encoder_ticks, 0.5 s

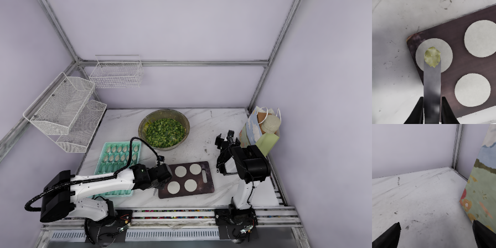R joints 6 105 24 68 25 4, 412 -328 83, 92 -33 -19, -33 -94 2, 93. L joints -65 80 50 -46 -18 -49, 158 74 73, 36 -9 -93, -24 -97 0, 19. Camera -131 -60 876, 64 -1 -77, -1 -100 0
2113,3242,2326,2826,2336,2094,93,1308,2954,2618,1520,1848,1487,19

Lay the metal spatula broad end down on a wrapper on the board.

2113,3242,2326,2826,2336,2094,93,1289,2968,2581,1571,1807,1447,15
